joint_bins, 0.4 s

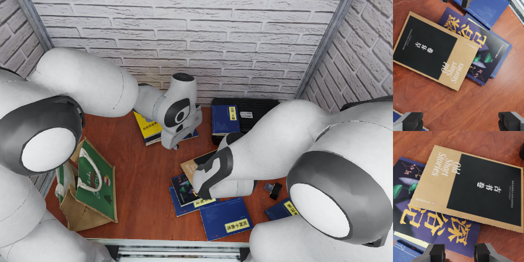R joints 0 -6 37 -172 31 175 10, 295 -144 116, 13 8 -99, 67 -74 3, 26. L joints -33 9 -3 -130 -4 132 139, 406 -1 189, -13 2 -99, -79 60 11, 72. Camera -115 -40 891, 63 -1 -78, 1 -100 3

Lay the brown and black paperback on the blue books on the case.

112 127 148 129 142 127 119 84 137 160 117 137 128 160 178 253
